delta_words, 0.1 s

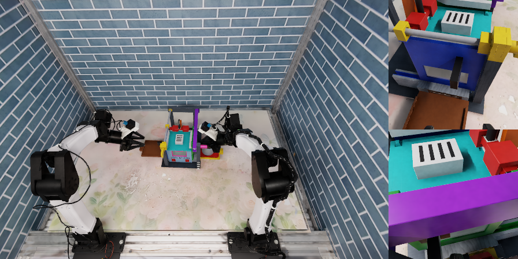R 26 742 518, -83 51 22, 26 0 97, 0. L -255 706 503, 86 48 15, 17 -1 -99, 40. Camera 875, -1 78 63, 100 2 0

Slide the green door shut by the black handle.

R right 28 up 25 tipaway 0 L right 0 open 1
